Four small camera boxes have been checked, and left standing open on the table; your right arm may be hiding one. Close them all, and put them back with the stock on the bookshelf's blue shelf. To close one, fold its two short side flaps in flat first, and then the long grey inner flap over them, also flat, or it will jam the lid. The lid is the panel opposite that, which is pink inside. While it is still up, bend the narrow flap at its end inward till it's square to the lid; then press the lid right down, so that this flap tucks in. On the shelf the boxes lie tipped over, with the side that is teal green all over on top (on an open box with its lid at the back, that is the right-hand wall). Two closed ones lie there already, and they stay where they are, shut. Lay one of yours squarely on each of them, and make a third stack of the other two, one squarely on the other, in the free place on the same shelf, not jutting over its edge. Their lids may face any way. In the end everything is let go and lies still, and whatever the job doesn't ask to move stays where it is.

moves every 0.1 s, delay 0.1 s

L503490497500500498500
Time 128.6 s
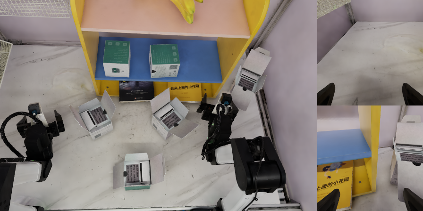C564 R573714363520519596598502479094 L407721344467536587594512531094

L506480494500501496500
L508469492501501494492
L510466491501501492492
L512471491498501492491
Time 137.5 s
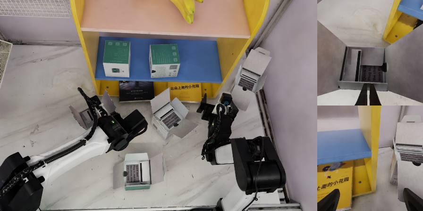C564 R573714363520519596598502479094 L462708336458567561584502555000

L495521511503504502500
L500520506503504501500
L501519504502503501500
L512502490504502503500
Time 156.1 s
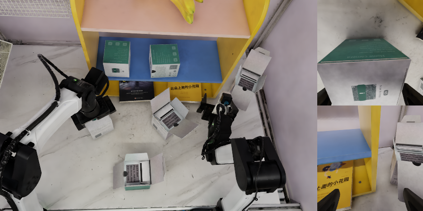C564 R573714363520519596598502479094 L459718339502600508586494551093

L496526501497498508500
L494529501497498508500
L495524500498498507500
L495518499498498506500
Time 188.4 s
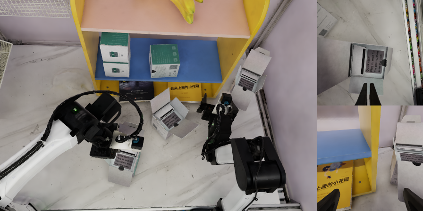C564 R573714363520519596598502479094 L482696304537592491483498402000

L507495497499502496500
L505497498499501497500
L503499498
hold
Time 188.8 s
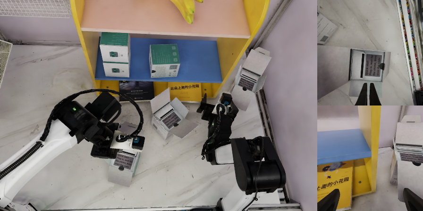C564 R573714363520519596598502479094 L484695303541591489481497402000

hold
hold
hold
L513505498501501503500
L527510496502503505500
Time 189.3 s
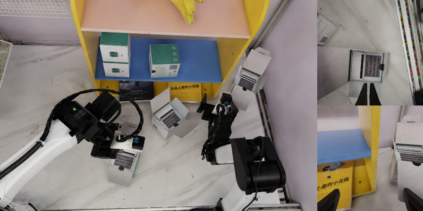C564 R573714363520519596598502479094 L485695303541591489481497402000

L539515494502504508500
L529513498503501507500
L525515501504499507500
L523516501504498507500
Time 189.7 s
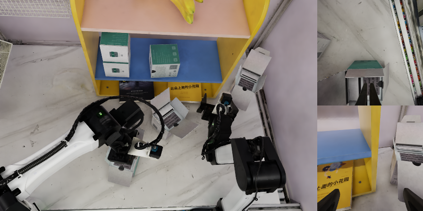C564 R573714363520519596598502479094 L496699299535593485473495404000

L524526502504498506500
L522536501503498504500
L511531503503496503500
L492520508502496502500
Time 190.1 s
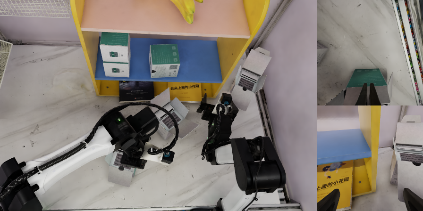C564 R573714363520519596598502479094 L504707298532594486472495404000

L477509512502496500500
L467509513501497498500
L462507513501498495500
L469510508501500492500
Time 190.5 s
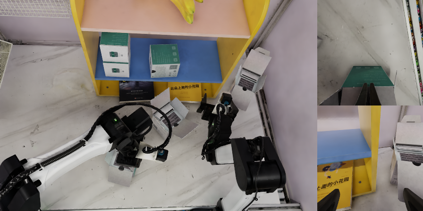C564 R573714363520519596598502479094 L495712301532594486477494403000

L477517505501502490500
L479493505501503489500
L475468507500502491500
L471461508500501493500
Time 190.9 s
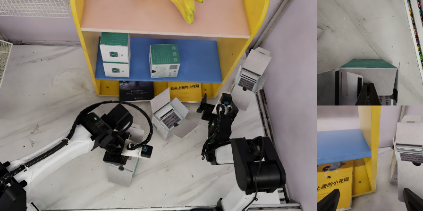C564 R573714363520519596598502479094 L488712304542590486477496403000

L473458503499502492500
L468469500498503489500
L461481499496504487500
L463490499495503488500
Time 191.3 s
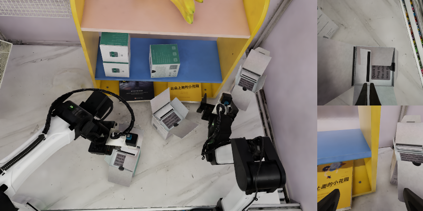C564 R573714363520519596598502479094 L479701309551585488479499402000

L470498493495505489500
L478502489495506489500
L487514487495505486500
L493526488494503484500
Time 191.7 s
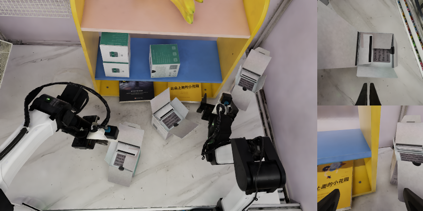C564 R573714363520519596598502479094 L470702311560578484477498403000

L512517486495503485500
L528502488498503487500
L538496490499502489500
L541500487497500491500
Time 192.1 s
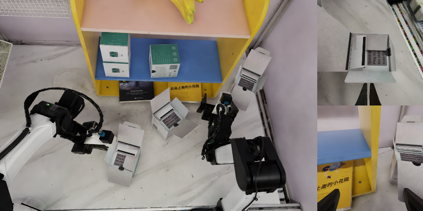C564 R573714363520519596598502479094 L475706307568570480473499404000

L529512489496498494500
L519519492496497496500
L510524497497496497500
L506527498498497498500
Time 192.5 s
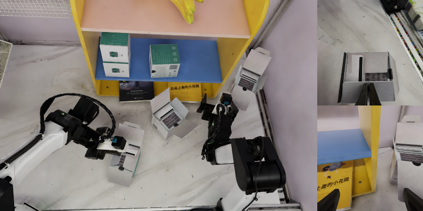C564 R573714363520519596598502479094 L482710304571567478473498404000

L490516499497498496500
L475502498496499493500
L468498497496499494500
L470501490495500495500
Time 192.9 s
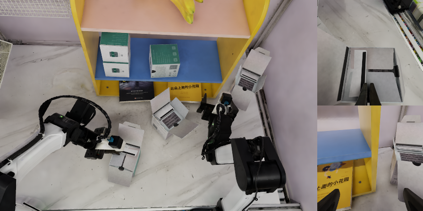C564 R573714363520519596598502479094 L479713307575563481476499403000

L477504481495503494500
L482517473495503494500
L484528470495502493500
L488533469496502494500
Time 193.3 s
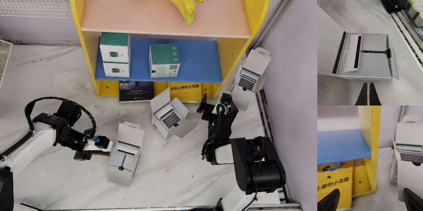C564 R573714363520519596598502479094 L471717302578558478476496403000

L491534474499502493500
L493535478500501492500
L494533480500501493500
L502520485501500494500
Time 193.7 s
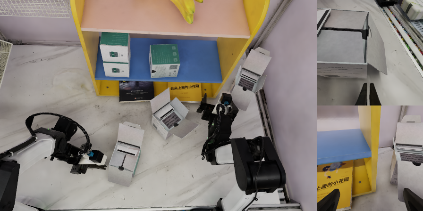C564 R573714363520519596598502479094 L468729294581554476475494403000

L510507492502500496500
L519500491502500497500
L526497487
L518488477498498498500
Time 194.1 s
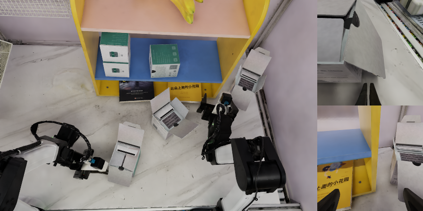C564 R573714363520519596598502479094 L473732291581553476472499404000

L509480472498497499500
L500470471497496499500
L498466472496497500500
L498462477494497502500
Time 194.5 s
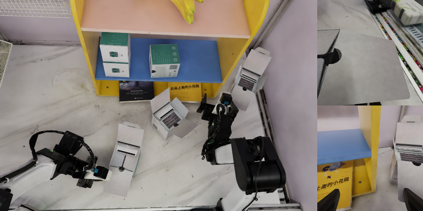C564 R573714363520519596598502479094 L476722285584550479473505404000

L498460480491498504500
L502458495491498504500
L506457508493498504500
L508467518493498505500
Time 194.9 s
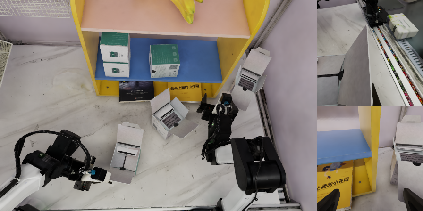C564 R573714363520519596598502479094 L478706284584549479474504404000

L509478523493499507500
L506491516493499507500
L506500520495499507514
L508506525497499508506
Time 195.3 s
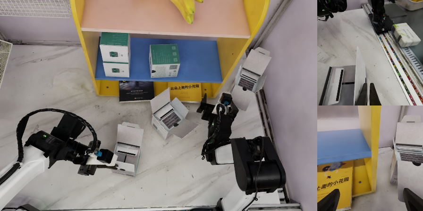C564 R573714363520519596598502479094 L481699292583551477474499403003

L507507524499499507500
L507516525501499507506
L506523524502499507511
L505521520502500506507
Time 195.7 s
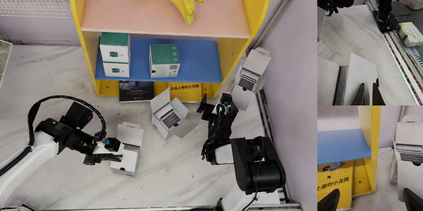C564 R573714363520519596598502479094 L484703300581554476475495403013

L504527517504500506516
L502530513505500505516
L501532510505500505517
L499533504504500506510
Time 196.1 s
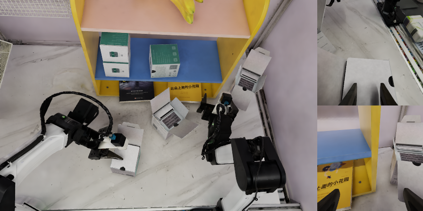C564 R573714363520519596598502479094 L486710305579557477475495403033

L490518503503500506514
L482503505502500505509
L474495508501500506514
L470488510501500506509
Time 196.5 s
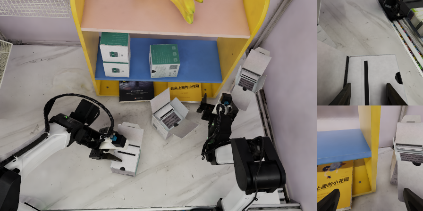C564 R573714363520519596598502479094 L484712306578559478475497403048

L470485508500501506514
L470485504499502506510
L477493498498502506505
L485501493497502505500
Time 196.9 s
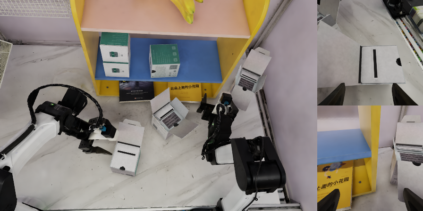C564 R573714363520519596598502479094 L476704313577561482476501403064

L492506489496502505500
L494506492496501504500
L494506494497501504500
L495506495497500504500
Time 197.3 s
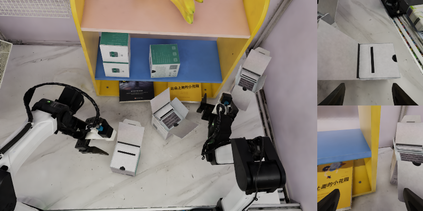C564 R573714363520519596598502479094 L475705311576562480475499403064

L496505496498500503500
L497503498
L498502499
L499502499
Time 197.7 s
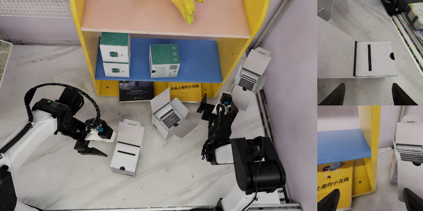C564 R573714363520519596598502479094 L474706310574564479474497403064

hold
hold
L502501515500498502521
L504501530501497505521
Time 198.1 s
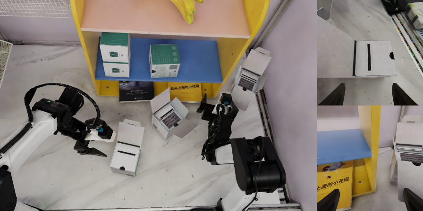C564 R573714363520519596598502479094 L474706310574564478474497403073

L506499540502496506511
L507495540503496507510
L506495533502496508510
L513494519502497515506
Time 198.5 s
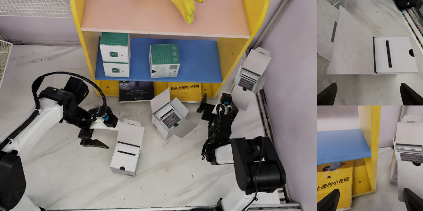C564 R573714363520519596598502479094 L476706323570569482477499403093

L520493506503498520500
L525491496504498525500
L525492494505497527500
L520494494505495529500
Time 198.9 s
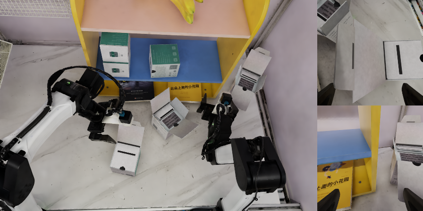C564 R573714363520519596598502479094 L484703324554583485475500403093

L517496493505494530500
L509495481504494527500
L501493469504494524500
L494494472503494517500
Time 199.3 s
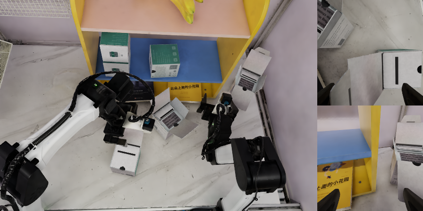C564 R573714363520519596598502479094 L490702318531594489474497403093

L493489470504494515500
L494484467506495514500
L494484473506495510500
L497497488506497514500
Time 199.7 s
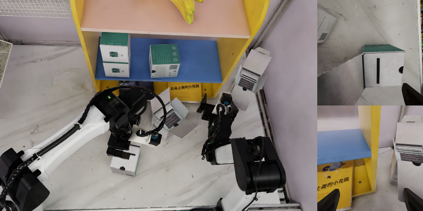C564 R573714363520519596598502479094 L491701308516598491475495403093

L497512506507496518500
L498521514507496516500
L500526513506497511500
L500523508504498506500
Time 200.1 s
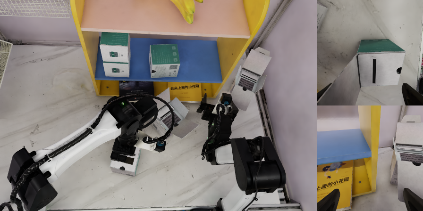C564 R573714363520519596598502479094 L490707309501600495477495403093

L501523507504498503500
L503525507503498502500
L504526507503498501500
L505520506
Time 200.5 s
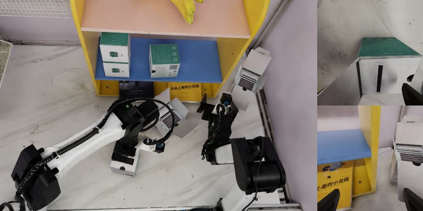C564 R573714363520519596598502479094 L490711312500600498478498402093

L501517500
L497493492497499499500
L495471486495499495500
L494462480494499494500
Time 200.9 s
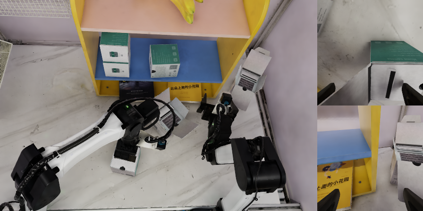C564 R573714363520519596598502479094 L491712313501600501479501402093

L495456476495500492500
L494457469498500491500
L493463461499500491500
L494474466499499493500
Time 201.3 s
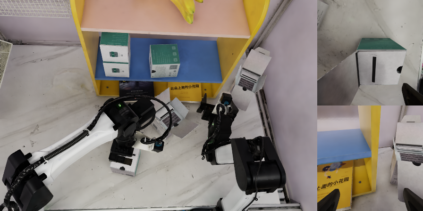C564 R573714363520519596598502479094 L488703307505600496479498402093

L494490462499499498500
L494504462500498501500
L495507469
L496511474503497502500
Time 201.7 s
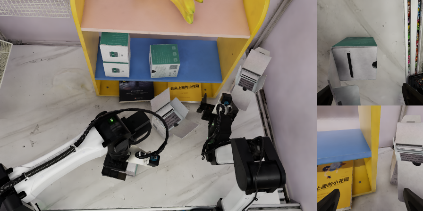C564 R573714363520519596598502479094 L484703293503600492476493403093

L496515480505496502500
L496514486505496501500
L499515489506497501500
L502515494507497500500
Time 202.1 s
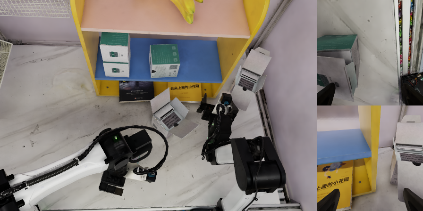C564 R573714363520519596598502479094 L482709286497600493477492403093

L502515497506498499500
L503514499505498498500
L505512502505498497500
L504516502503498498500
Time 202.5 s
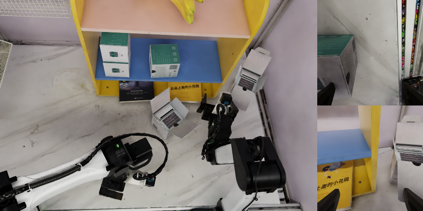C564 R573714363520519596598502479094 L481713285497600496478495403093

L503516501502498499500
L503515501
L504498503
L505481506502499500500
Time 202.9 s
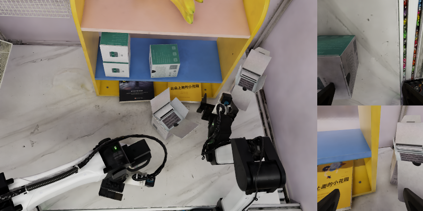C564 R573714363520519596598502479094 L481713285498600498478497403093

L507480518506499497500
L508482527509498494500
L505489530511498493500
L506491524510500494500
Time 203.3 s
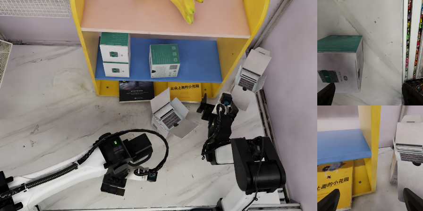C564 R573714363520519596598502479094 L482710290499600501480501402094

L509491522510501493500
L509491521510501492500
L508491521510500492500
L508491519509500492500
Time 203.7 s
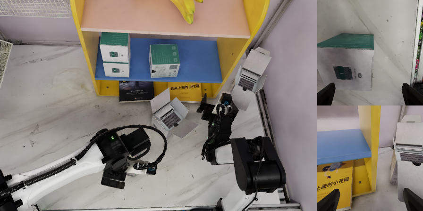C564 R573714363520519596598502479094 L483710295502600505480506402094

L506491516508500493500
L506491515508501494500
L505491514508501494500
L505491514508500494500
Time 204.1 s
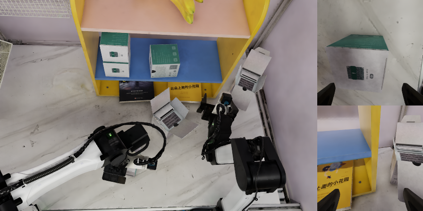C564 R573714363520519596598502479094 L484710299505599510480511403094

L504492511507500494500
L504491509506500495500
L504491506506500495500
L504491505505500495500
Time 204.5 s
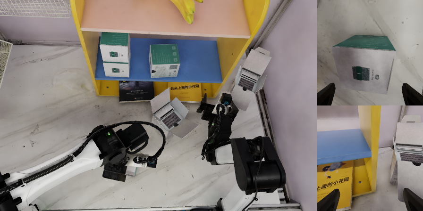C564 R573714363520519596598502479094 L484710301507599512480513403094

L504491505505500496500
L503491504505500496500
L503492504504500496500
L502495502503500498500
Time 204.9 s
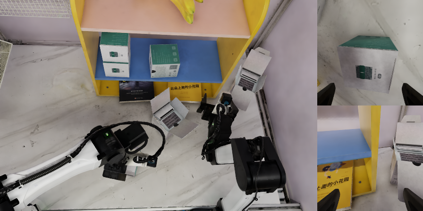C564 R573714363520519596598502479094 L485709301509599514481516403094

L502499501
hold
hold
hold
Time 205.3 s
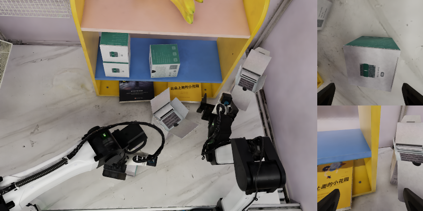C564 R573714363520519596598502479094 L485707302511598517481519404094

hold
L501508499
L503514499500500500500
L504519498
L505521497500500499500
